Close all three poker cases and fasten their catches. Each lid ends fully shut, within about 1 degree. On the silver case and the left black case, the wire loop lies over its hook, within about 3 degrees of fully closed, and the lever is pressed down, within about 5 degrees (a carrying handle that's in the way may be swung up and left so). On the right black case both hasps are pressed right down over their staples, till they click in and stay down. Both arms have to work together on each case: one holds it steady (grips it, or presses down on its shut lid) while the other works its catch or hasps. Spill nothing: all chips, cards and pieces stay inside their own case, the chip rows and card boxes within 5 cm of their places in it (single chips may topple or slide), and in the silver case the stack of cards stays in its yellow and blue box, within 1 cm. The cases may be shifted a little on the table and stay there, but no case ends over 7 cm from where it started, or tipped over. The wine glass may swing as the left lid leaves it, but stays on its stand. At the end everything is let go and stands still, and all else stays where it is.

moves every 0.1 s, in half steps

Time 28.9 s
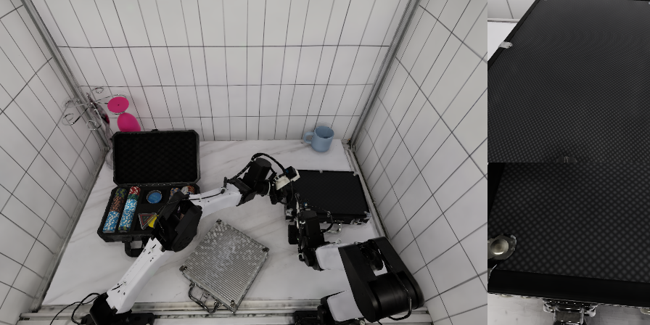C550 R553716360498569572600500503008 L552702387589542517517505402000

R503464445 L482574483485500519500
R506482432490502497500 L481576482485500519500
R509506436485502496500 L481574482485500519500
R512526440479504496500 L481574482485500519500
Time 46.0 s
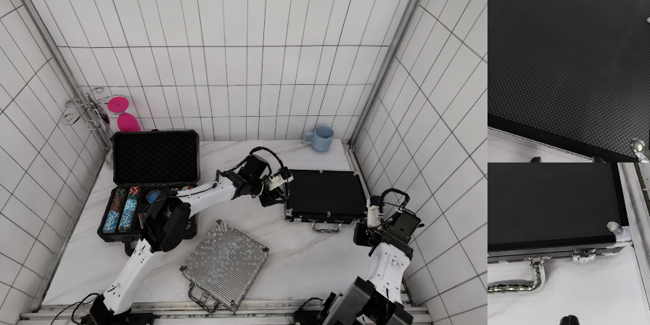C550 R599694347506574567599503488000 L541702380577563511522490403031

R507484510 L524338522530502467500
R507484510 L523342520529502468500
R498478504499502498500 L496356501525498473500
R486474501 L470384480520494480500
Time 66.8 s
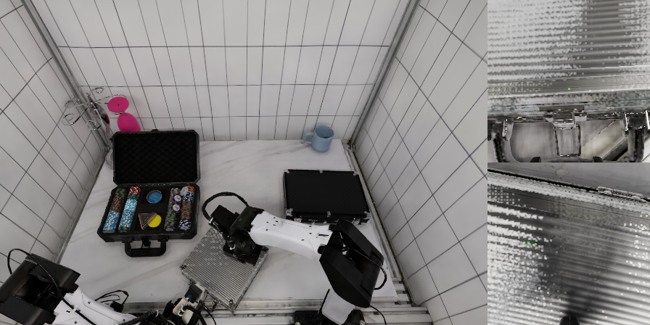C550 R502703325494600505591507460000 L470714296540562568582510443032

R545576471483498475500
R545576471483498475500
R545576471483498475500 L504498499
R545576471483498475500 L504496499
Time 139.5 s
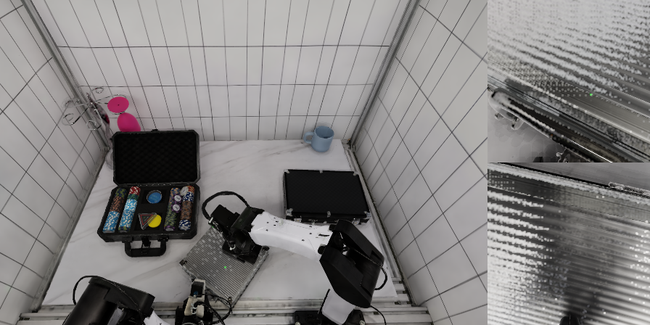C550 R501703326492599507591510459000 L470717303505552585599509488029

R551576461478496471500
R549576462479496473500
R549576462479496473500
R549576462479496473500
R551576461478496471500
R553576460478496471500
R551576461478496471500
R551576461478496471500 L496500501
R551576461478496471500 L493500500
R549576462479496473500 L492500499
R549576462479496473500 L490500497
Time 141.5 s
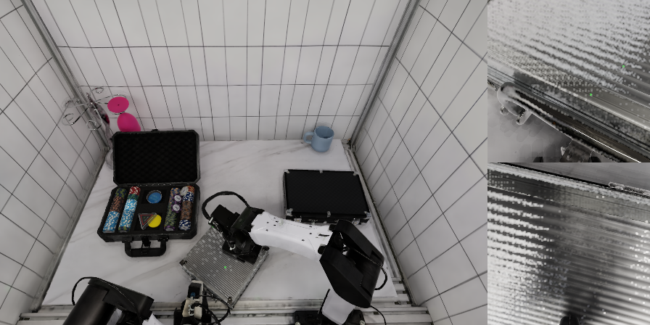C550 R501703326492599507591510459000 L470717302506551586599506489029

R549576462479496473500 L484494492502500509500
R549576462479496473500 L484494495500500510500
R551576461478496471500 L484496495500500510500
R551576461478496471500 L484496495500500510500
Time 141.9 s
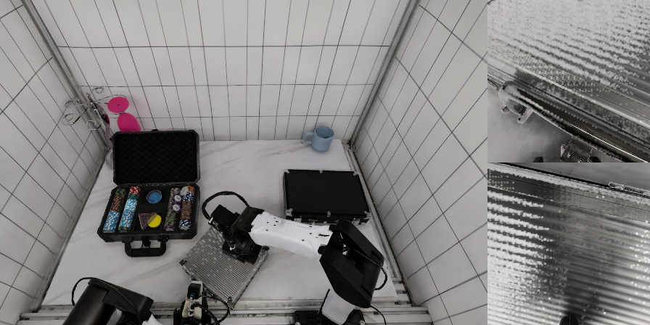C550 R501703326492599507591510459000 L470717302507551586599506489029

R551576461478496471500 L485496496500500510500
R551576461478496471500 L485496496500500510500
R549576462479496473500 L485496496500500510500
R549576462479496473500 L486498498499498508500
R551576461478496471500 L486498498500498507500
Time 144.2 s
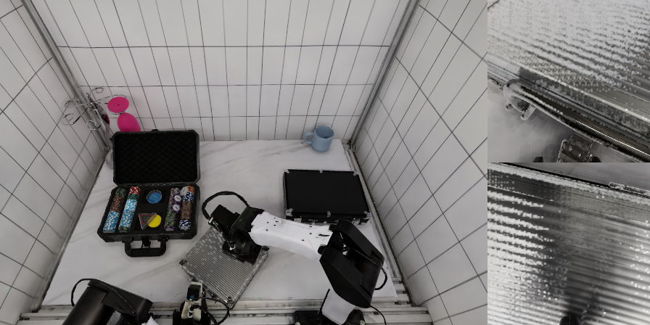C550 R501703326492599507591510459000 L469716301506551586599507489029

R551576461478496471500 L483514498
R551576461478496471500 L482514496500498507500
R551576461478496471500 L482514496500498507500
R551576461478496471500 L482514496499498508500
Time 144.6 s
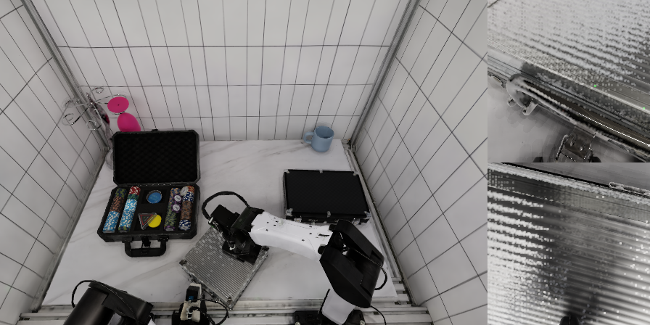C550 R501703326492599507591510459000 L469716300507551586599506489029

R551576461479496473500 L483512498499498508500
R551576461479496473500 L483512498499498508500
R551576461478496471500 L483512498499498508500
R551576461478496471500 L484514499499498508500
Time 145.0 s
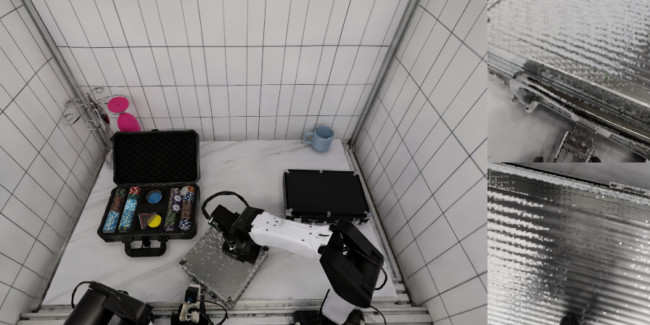C550 R501703326492599507591510459000 L469716300507550586599507488029

R553576460478496471500 L486514501498498507500
R552576463478496471500 L486514501498498507500
R551576461478496471500 L487514500498498507500
R551576461478496471500 L487514500498498507500
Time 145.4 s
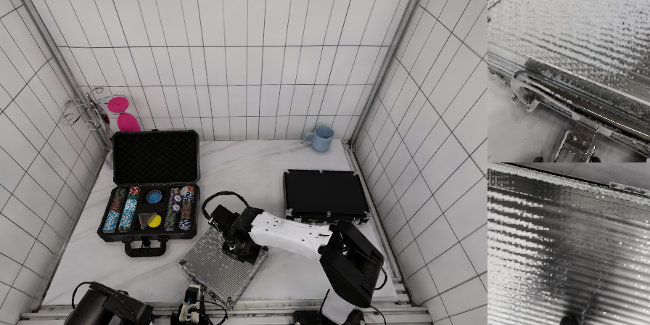C550 R501703326492599507591510459000 L468716300507550586599507488029

R552576463478496471500 L487512500498498507500
R552576463478496471500 L488512501496498505500
R552576463478496471500 L488512501496498505500
R552576463478496471500 L488512501496498505500
R552576463478496471500 L490508500498498511500
R552576463478496471500 L490504500501498517500
R551576461479496473500 L493502500501498522500
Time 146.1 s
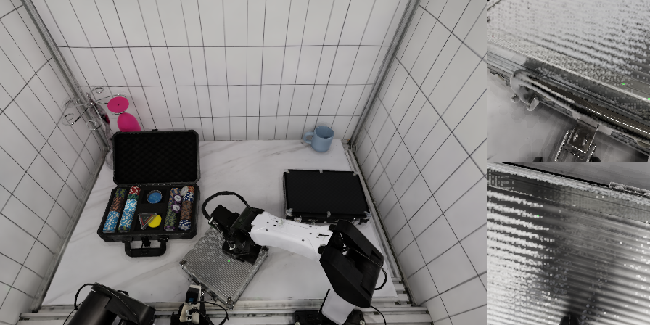C550 R501703326492599507591510459000 L468716300505549587599511488029

R552576463479496473500 L494498502501498524500
R552576463478496471500 L495496504501496524500
R554576462478496471500 L495496504501496524500
R554576462478496471500 L498496504501496524500
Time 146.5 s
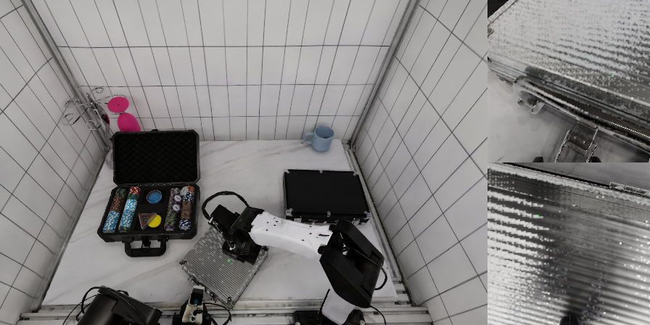C550 R501703326492599507591510459000 L468715299499548588597521489029

R552576463478496471500 L499496506501498524500
R552576463478496471500 L500494507503498523500
R552576463478496471500 L502492509503498523500
R551576461478496471500 L503490508505498524500
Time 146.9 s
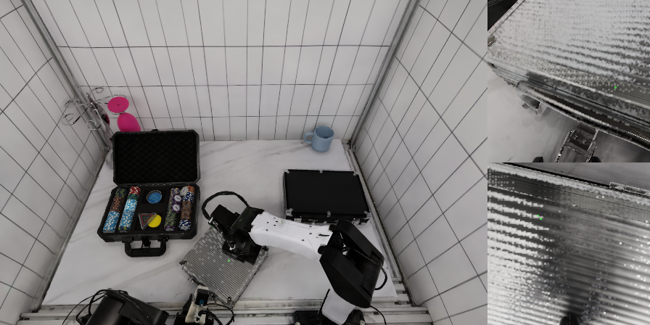C550 R501703326492599507591510459000 L468714299494547588595530490029

R552576463478496471500 L504488509505498524500
R552576463478496471500 L506486511505500524500
R552576463478496471500 L506486511506500521500
R551576461478496471500 L507488512502504526500
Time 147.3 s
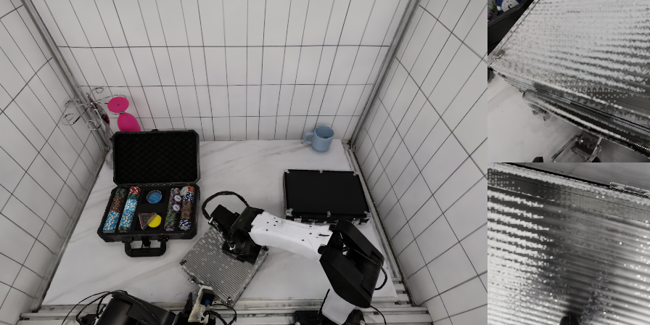C550 R501703326492599507591510459000 L467712300487544589590543492029

R551576461478496471500 L512492509500510530500
R552576463478496471500 L513490510498514534500
R552576463478496471500 L513490510498518537500
R552576463478496471500 L514490512496520538500
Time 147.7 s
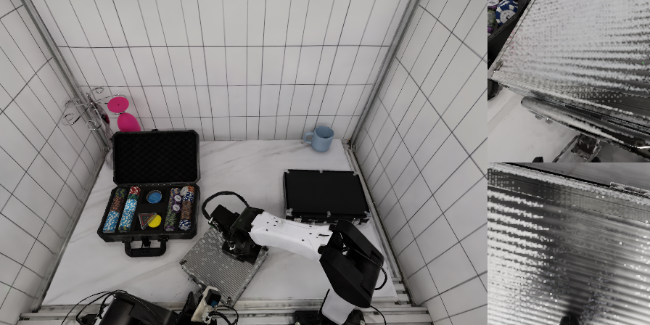C550 R501703326492599507591510459000 L467712300485543589581557486029

R552576463478496471500 L514490512497520540500
R552574463479496473500 L516490511496520538500
R552574463478496471500 L517488512496520538500
R552576463478496471500 L518488511496520538500
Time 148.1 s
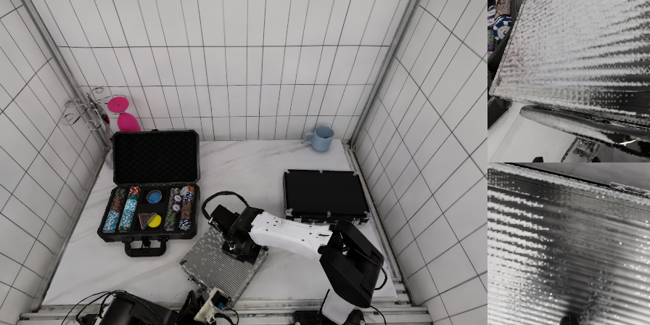C550 R501703326492599507591510459000 L467711300484543589566571478029

R552576463478496471500 L518488511498520537500
R552576463478496471500 L520490510499516526500
R552576463478496471500 L520492510501512514500
R552576463478496471500 L520494510501508504500
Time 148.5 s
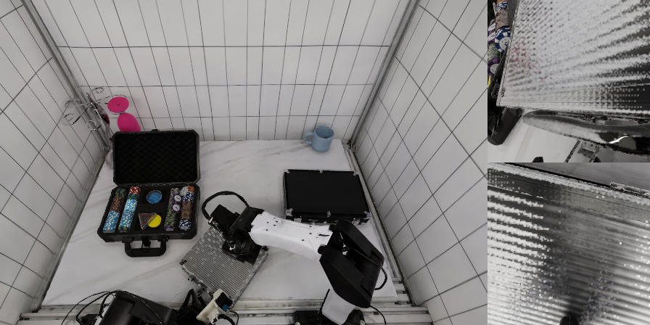C550 R501703326492599507591510459000 L467710301482542589554579473029

R552576463478496471500 L522494509502506499500
R551576461478496471500 L526498508502506493500
R551576461478496471500 L531502504502508489500
R552576463478496471500 L531502504502506486500
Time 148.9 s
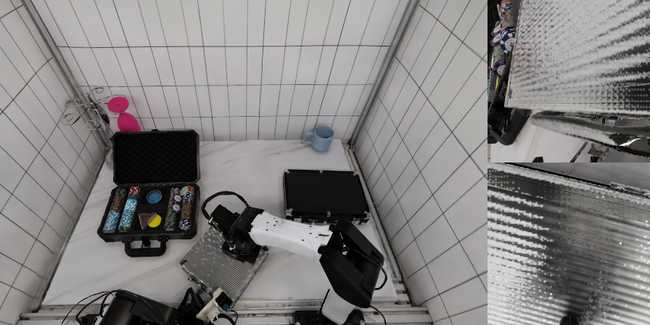C550 R501703326492599507591510459000 L466709301480541589549583473029

R552576463478496471500 L531502504502506486500
R551576461478496471500 L527504502502500473500
R551574461479496473500 L526508501504494459500
R552574463479496473500 L523510500503488448500
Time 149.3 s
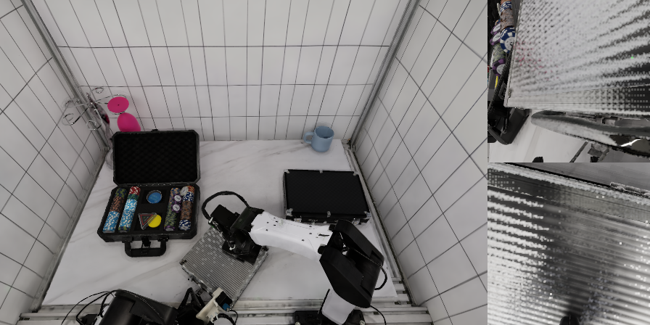C550 R501703326492599507591510459000 L465709301480541589552581474029

R552576463478496471500 L523512500504484439500
R554576462478496471500 L520514500503482435500
R554576462478496471500 L519514498504480432500
R551576461478496471500 L516512498502480433500
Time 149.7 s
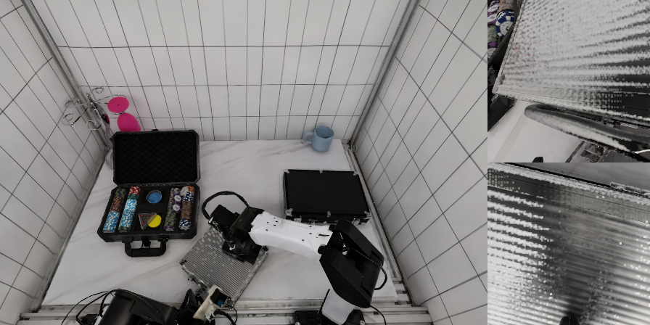C550 R501703326492599507591510459000 L465711301481543588567571480029

R551576461478496471500 L513510498502480433500
R552576463478496471500 L510508497500478434500
R552576463478496471500 L510508497500478434500
R551576461478496471500 L510504497500484450500
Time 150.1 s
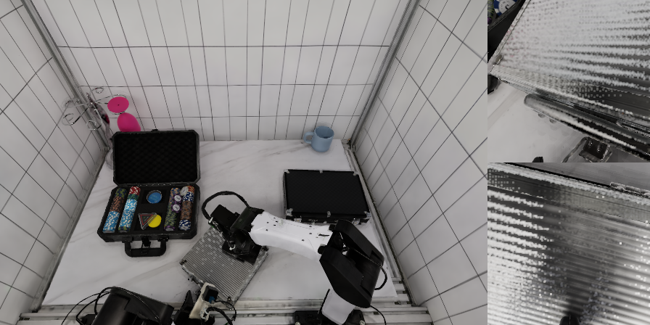C550 R501703326492599507591510459000 L465713301483547587585551488029

R551576461478496471500 L510502497501490464500
R552576463478496471500 L512500499501494474500
R552576463478496471500 L510498500500496480500
R551576461478496471500 L510498500499498483500
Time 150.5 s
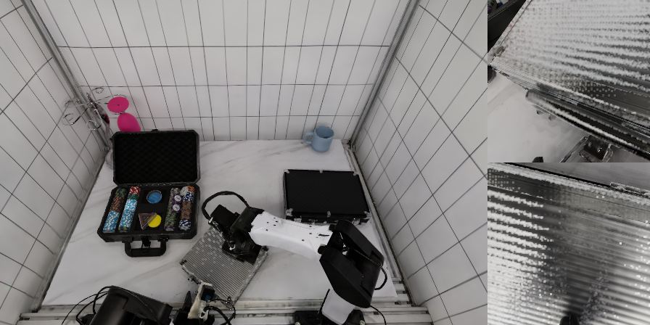C550 R501703326492599507591510459000 L465713301484548586589545491029

R552576463478496471500 L510498500501498484500
R552576463478496471500 L510498500500498487500
R551576461478496471500 L510496500500500490500
R552576463478496471500 L510496500500502493500
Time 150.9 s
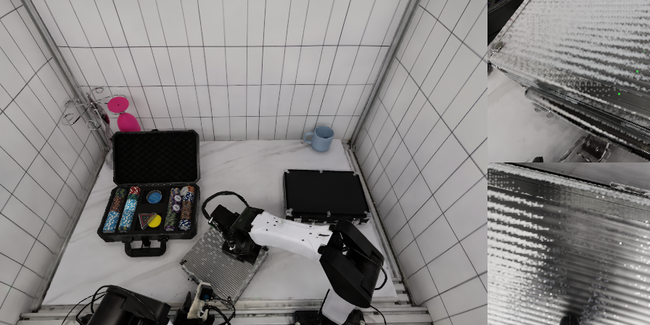C550 R501703326492599507591510459000 L466714301485550586591540492029

R552574463478496471500 L507496500
R551576461478496471500 L504496502
R551576461478496471500 L500496503
R552576463478496471500 L498496504
R552574463479496473500 L498496504
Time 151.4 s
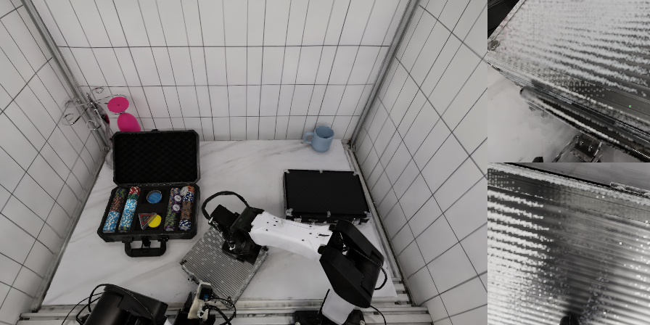C550 R501703326492599507591510459000 L467714300487551585592538492029

R551574461479496473500 L502498503498504501484
R551576461478496471500 L507502502494506499484
R554576462478496471500 L507502502490506500491
R554576462478496471500 L504502502487506500500
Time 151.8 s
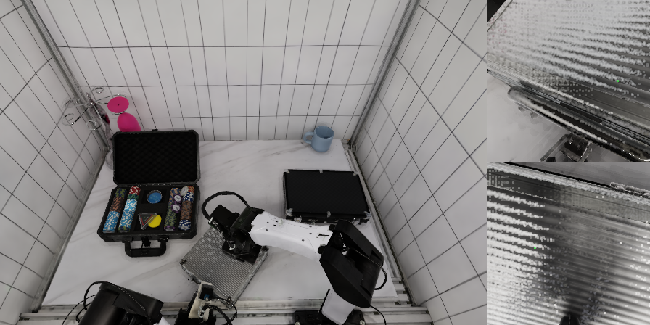C550 R501703326492599507591510459000 L468714300490554584593535488014

R551576461478496471500 L504502502490504500500
R551576461478496471500 L502502503494502502500
R551576461478496471500
R552576463478496471500
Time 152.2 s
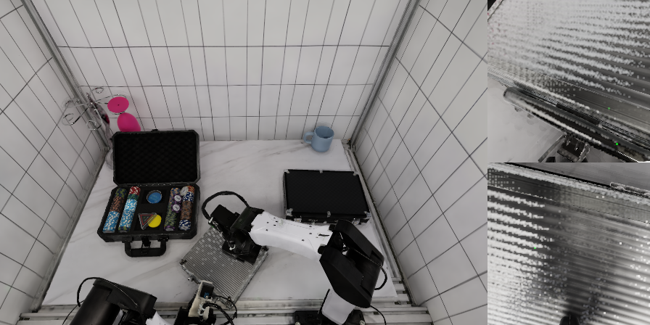C550 R501703326492599507591510459000 L469714300492556582593534486014

R552576463478496471500
R552576463478496471500
R551576461478496471500
R551576461478496471500
R552576463478496471500 L500500503497510510500
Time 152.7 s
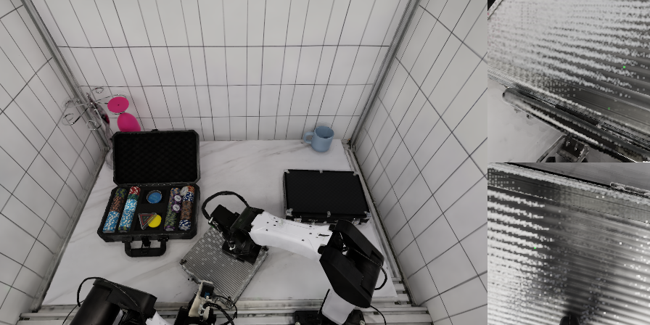C550 R501703326492599507591510459000 L469714300492556582593535485014

R552576463478496471500 L500500503496522521500
R551576461478496471500 L500500503495530529500
R551576461478496471500 L499500506497534535500
R552576463478496471500 L499500506496538538500
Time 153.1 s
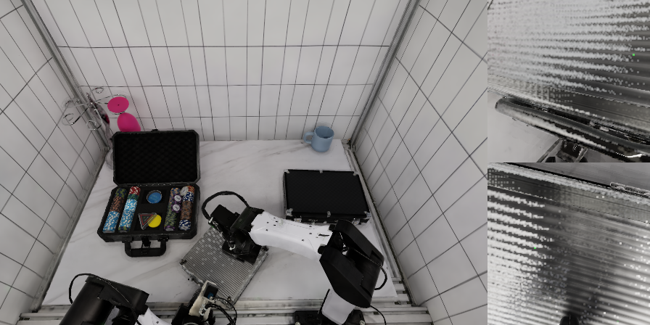C550 R501703326492599507591510459000 L469714300496558581585544473014

R552576463478496471500 L499502506496540538500
R551576461478496471500 L499502506497540540500
R551576461478496471500 L499502506497540540500
R551574461478496471500 L499504506499540541500
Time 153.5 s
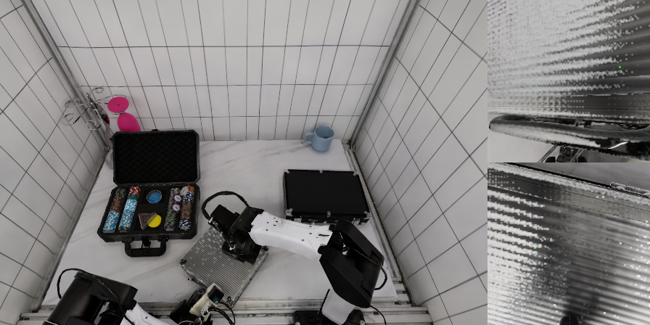C550 R501703326492599507591510459000 L469713301502560580570557456014

R551574461479496473500 L498504504497538540500
R552574463479496473500 L500504503500538540500
R552576463478496471500 L500504503503536538500
R554576462478496471500 L500504503507536535500
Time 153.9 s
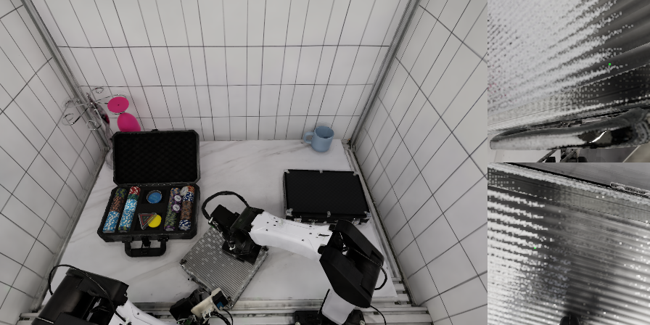C550 R501703326492599507591510459000 L468713302506560580550568446014

R553576460478496471500 L498504501508536534500
R552576463478496471500 L500504500508536534500
R552576463478496471500 L502504499508536534500
R553576460478496471500 L502504499508538534500
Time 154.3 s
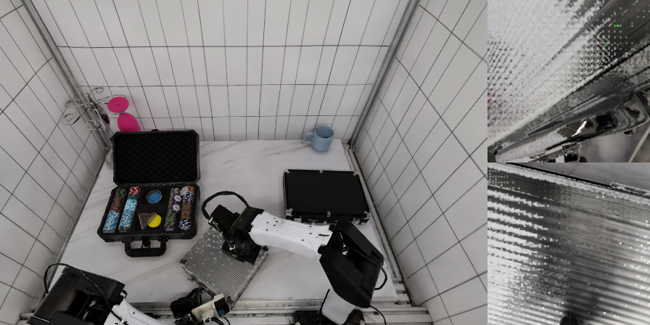C550 R501703326492599507591510459000 L468713303509558581532575443014

R551576461478496471500 L502504496508538534500
R554576462478496471500 L504504495507538532500
R554576462478496471500 L507506492506538531500
R554576462478496471500 L510508490503528520500
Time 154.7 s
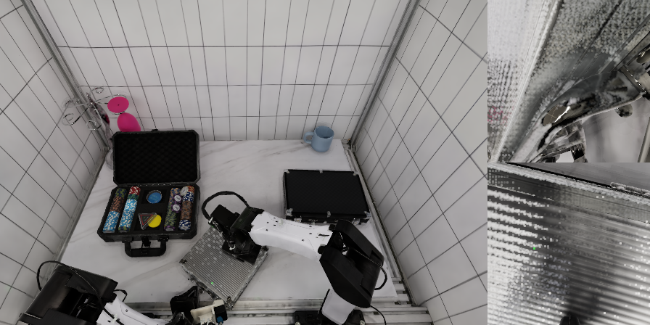C550 R501703326492599507591510459000 L467712304514555583507583444014

R553576460478496471500 L512508489500518513500
R554576462478496471500 L513510488496510505500
R554576462478496471500 L512510486496506501500
R553576460478496471500 L512510486493504498500
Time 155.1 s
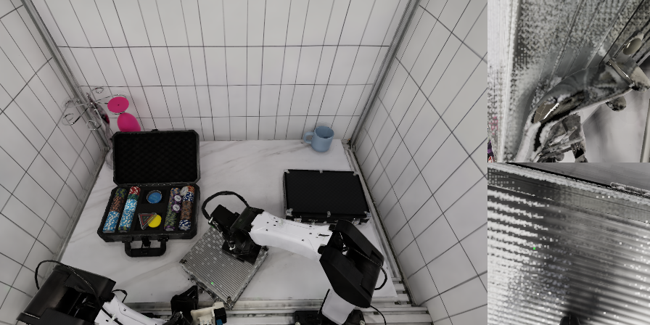C550 R501703326492599507591510459000 L467712304514554583500584445014

R553576460478496471500 L512510486495504496500
R552576463478496471500 L510510487495504496500
R554576462478496471500 L512510489494502495500
R554576462478496471500 L508510491495500496500
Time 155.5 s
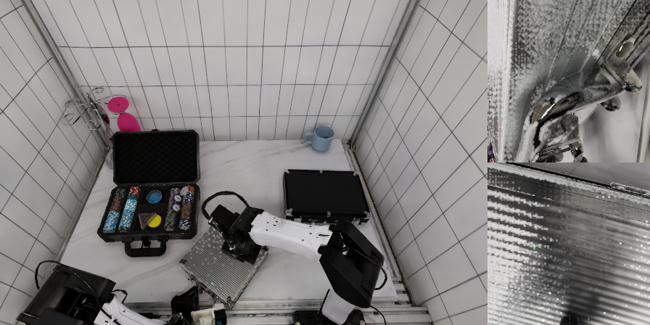C550 R501703326492599507591510459000 L467711304516554583499584445014

R552576463478496471500 L505510494494500499500
R553576460478496471500 L505510494494500499500
R553576460478496471500 L505508494495500496500
R554576462478496471500 L505508494495500496500
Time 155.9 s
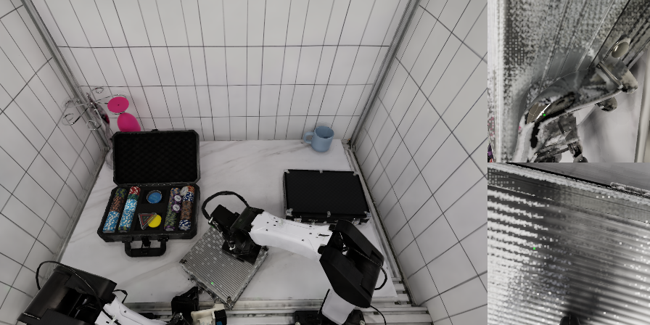C550 R501703326492599507591510459000 L467712303516554583499584445014

R554576462478496471500 L505506494495500496500
R553576460478496471500 L505504496
R553576460478496471500 L497502500
R554576462478496471500 L490502503500498507500
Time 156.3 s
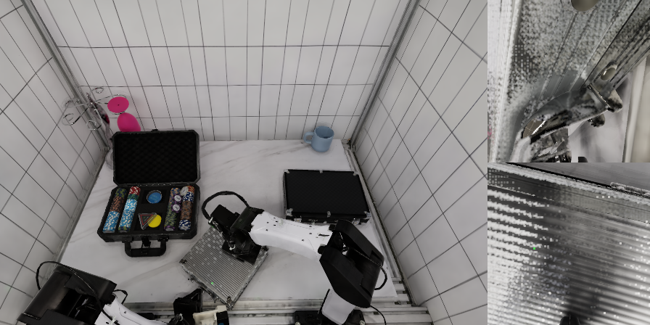C550 R501703326492599507591510459000 L470713302519555581503582443014

R554576462478496471500 L488502504500498507500
R553576460478496471500 L488500504500498507500
R553576460478496471500 L490500503
R554576462478496471500 L494498502
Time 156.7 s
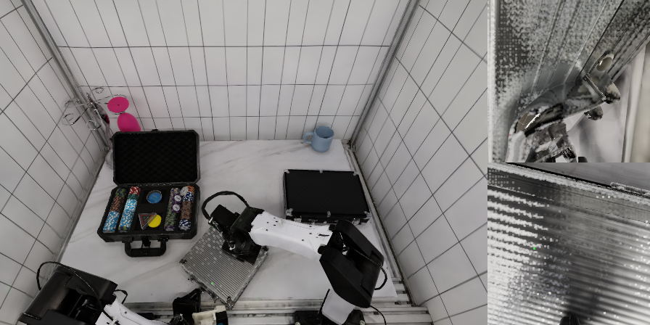C550 R501703326492599507591510459000 L469713302517556581501582443014

R554576462478496471500
R554576462478496471500
R554576462478496471500
R553576460478496471500
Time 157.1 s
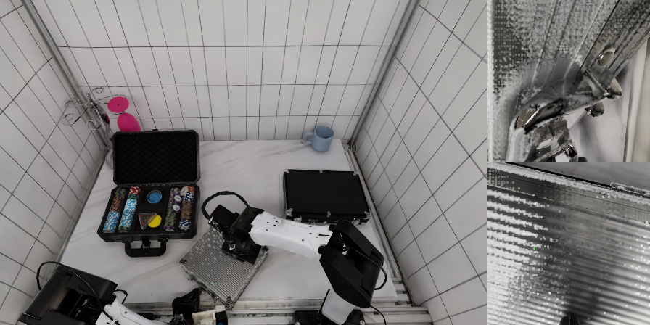C550 R501703326492599507591510459000 L468713302517556581500582443014

R553576460478496471500
R552576463478496471500 L503500500500510503500
R554576462478496471500 L502500503500520507500
R554576462478496471500 L504500505501530512500
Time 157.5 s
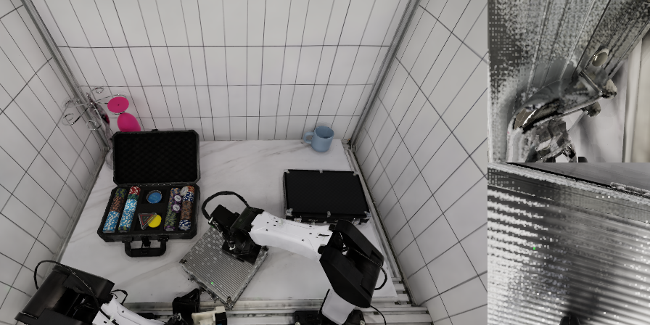C550 R501703326492599507591510459000 L468713303519556580496582443014

R553576460478496471500 L502502506502534513500
R553576460478496471500 L506504505502532513500
R554576462478496471500 L510504503504530512500
R554576462478496471500 L511504502503528510500
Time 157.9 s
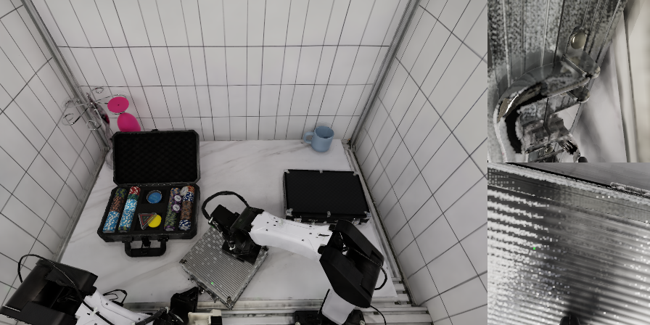C550 R501703326492599507591510459000 L468713303526557578484582446014

R553576460478496471500 L508506501503528508500
R553576460478496471500 L508504501502520503500
R553576460478496471500 L510502500501514502500
R554576462478496471500 L512500499500508500500
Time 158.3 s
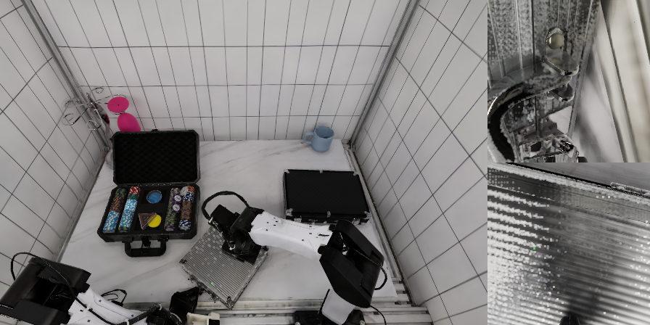C550 R501703326492599507591510459000 L468714304531557576475582449014

R554576462478496471500 L507500500
R554576462478496471500 L504500499
R553576460478496471500
R553576460478496471500
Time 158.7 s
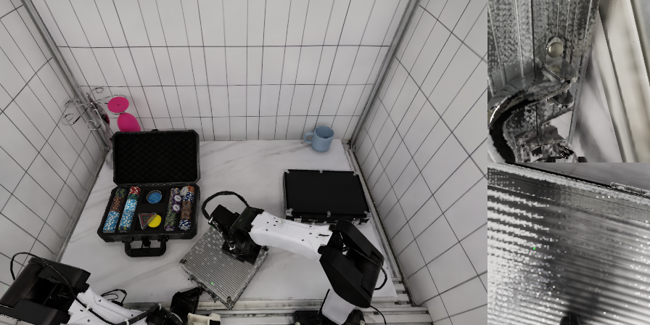C550 R501703326492599507591510459000 L469714303533557575474582449014

R554576462478496471500
R552576463478496471500
R553576460478496471500
R553576460478496471500
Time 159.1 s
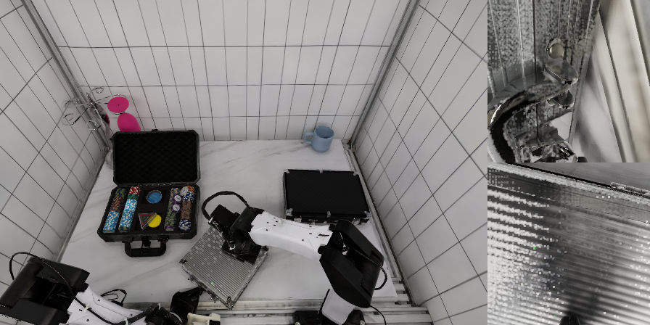C550 R501703326492599507591510459000 L469714303533557575474582449014

R552576463478496471500 L498504501497502502500
R554576462478496471500 L497508500492504503500
R553576460478496471500 L495510496488506507500
R554576462478496471500 L494508489482508509500
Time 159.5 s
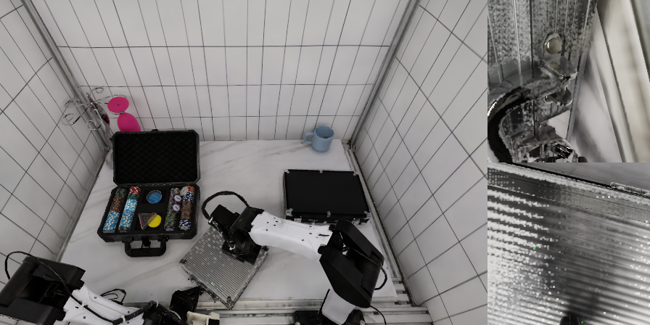C550 R501703326492599507591510459000 L469714304534560573474580446014

R552576463478496471500 L495506486481508512500
R554576462478496471500 L491506484482508513500
R553576460478496471500 L489506486485506514500
R554576462478496471500 L490502487487506512500
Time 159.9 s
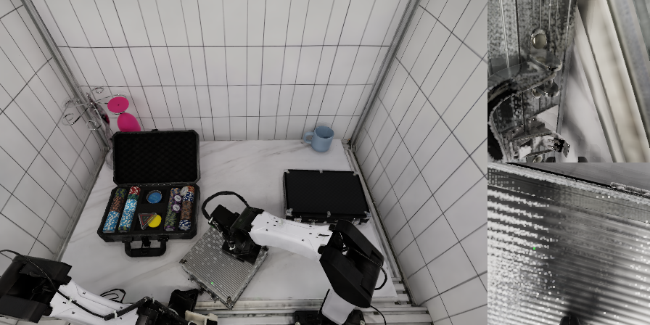C550 R501703326492599507591510459000 L467715302533567566469574441014

R554576462478496471500 L494498489490504510500
R553576460478496471500 L500496493493502508500
R554576462478496471500 L504498495496502505500
R552576463478496471500 L505498496
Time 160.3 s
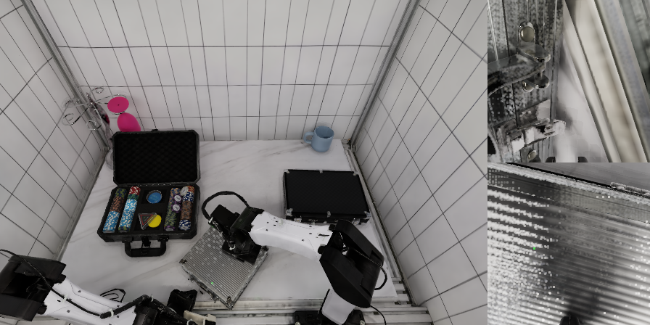C550 R501703326492599507591510459000 L466715301532570564467572439014

R553576460478496471500 L505498496
R553576460478496471500 L505496496
R554576462478496471500 L505496496
R554576462478496471500 L503498498
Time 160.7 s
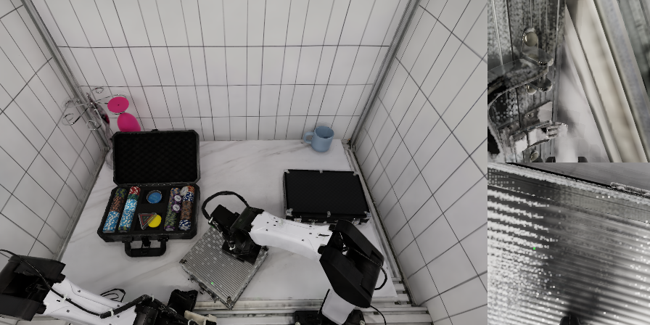C550 R501703326492599507591510459000 L467714301532570564466571439014

R553576460478496471500
R553576460478496471500
R554576462478496471500
R554576462478496471500
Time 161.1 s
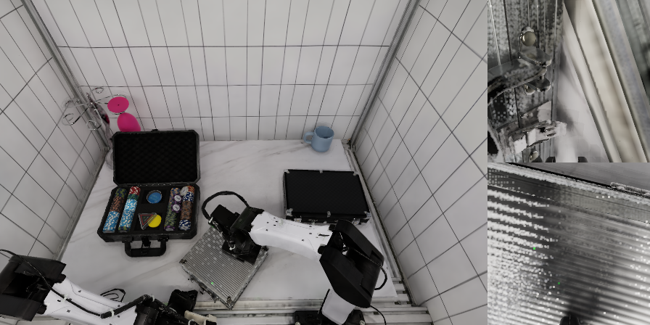C550 R501703326492599507591510459000 L467714301532570564466571439014

R553576460478496471500
R553576460478496471500
R552576463478496471500 L506502501499502498486
R554576462478496471500 L510504500499506498486
R553576460478496471500 L514506499500508500500
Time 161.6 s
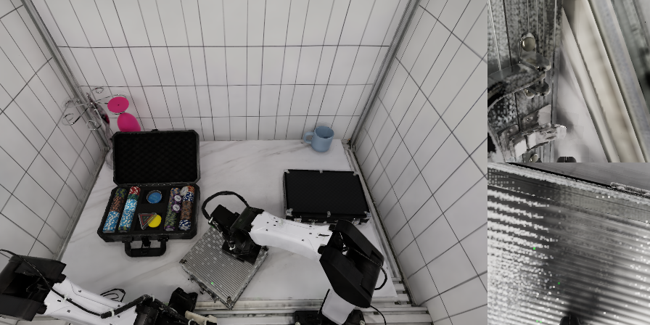C550 R501703326492599507591510459000 L468715301533570563465571439000

R553576460478496471500 L514508499500510500500
R554576462478496471500 L510510503502510499500
R554576462478496471500 L509510506503510498500
R552576463478496471500 L504514509503508498500
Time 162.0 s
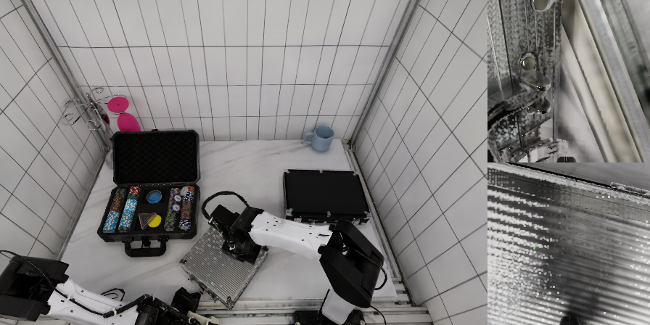C550 R501703326492599507591510459000 L470715301536570562463571441000

R553576460478496471500 L506514511503508498500
R553576460478496471500 L507512512503506498500
R554576462478496471500 L510510513505504496500
R554576462478496471500 L511508514503504498500
